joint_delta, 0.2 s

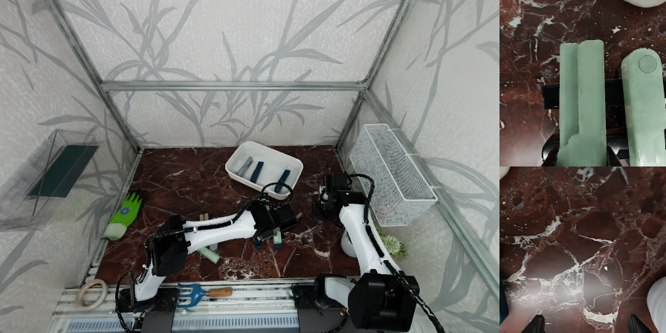R joints -4 70 56 -60 1 1, 248 -327 150, 29 -3 -96, -10 -100 0, 57. L joints -69 122 105 -60 -25 -64, 233 -98 117, 47 -2 -88, -5 -100 -1, 31. Camera -108 -38 891, 63 -2 -78, -2 -100 1

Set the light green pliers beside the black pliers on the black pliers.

R499487497513499499501 L496519459538488463469
